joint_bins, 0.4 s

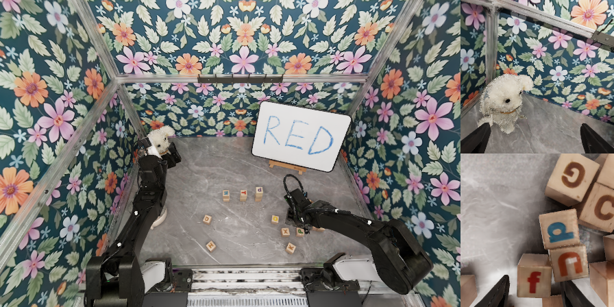R joints 29 77 32 -31 12 44, 221 -223 30, 29 -7 -95, -27 -96 -2, 51. L joints 1 67 43 17 -7 -18, 406 330 300, 98 14 -13, 17 -94 28, 93. Camera -122 63 907, 64 0 -77, -1 -100 0

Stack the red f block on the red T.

129 129 128 128 129 129 139 128 128 128 128 128 128 255
